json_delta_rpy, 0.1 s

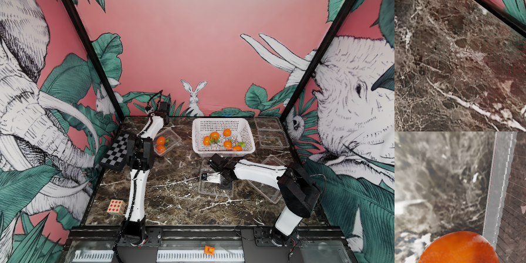R 240 -89 39, 20 -3 -98, 97 -11 20, 44. L 593 317 91, 48 48 -73, 69 -72 -1, 79. Camera -122 61 882, 64 -1 -77, 0 -100 1

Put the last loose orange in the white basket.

{"right": {"position": {"x": -4.2, "y": -3.4, "z": 9.4}, "rotation": {"roll": -0.8, "pitch": 0.6, "yaw": -0.3}, "grip": 0.42}, "left": {"grip": 0.85}}
